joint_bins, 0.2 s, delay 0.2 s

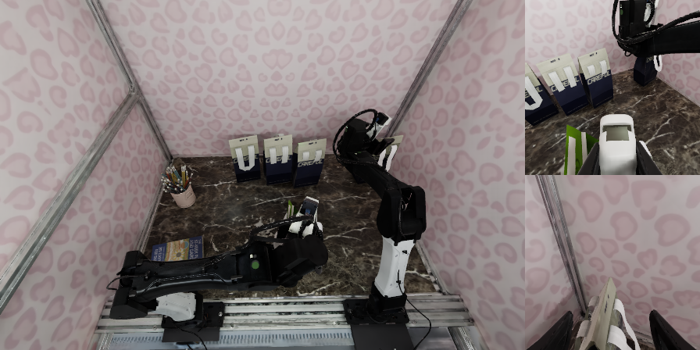R joints 7 119 100 18 76 4, 535 -402 322, 37 -93 -3, -93 -36 -5, 68. L joints -84 79 76 -25 -55 -22, 181 -50 347, 86 -42 -29, -44 -90 -1, 30. Camera -103 70 877, 63 0 -77, -2 -100 -1

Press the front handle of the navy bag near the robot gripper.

128 127 128 126 127 130 194 128 128 129 128 129 128 0
